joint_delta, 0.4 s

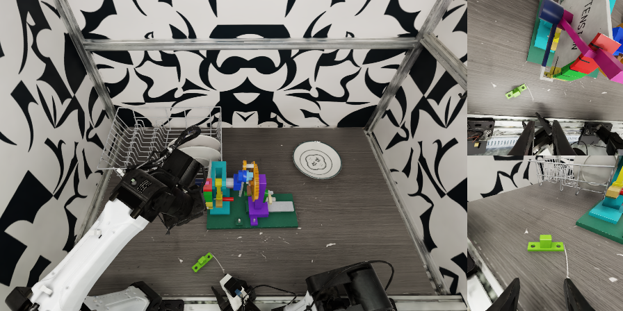R joints 101 115 35 54 56 23, 67 96 52, 72 65 -26, 67 -74 -1, 45. L joints -33 68 81 -78 2 -54, 196 160 256, 30 -26 -92, 27 -90 35, 17. Camera -125 73 887, 63 -2 -78, -1 -100 1

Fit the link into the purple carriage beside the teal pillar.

R445543537534444462501 L596659798388603830483
